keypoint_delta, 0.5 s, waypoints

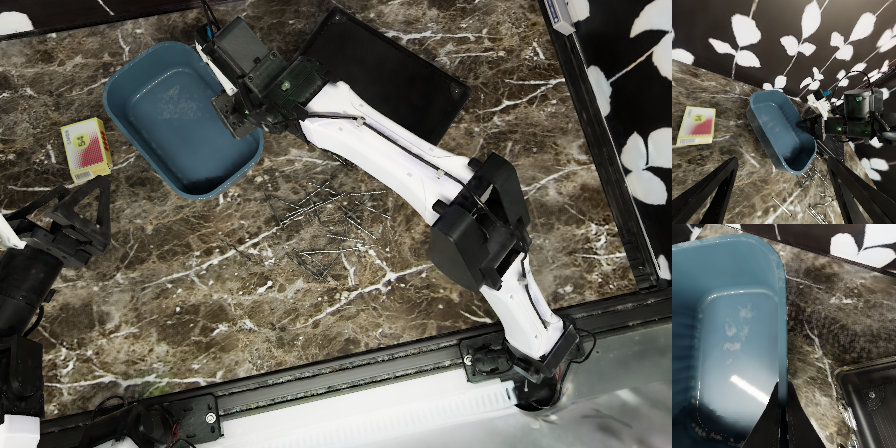R -155 639 320, -49 80 35, 73 16 66, 5. L -311 514 140, 23 31 92, 84 -55 -3, 92. Camera 747, 1 98 19, 100 -1 0

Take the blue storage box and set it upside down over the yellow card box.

R553451487453450511442452507 L518501497516493492514506501
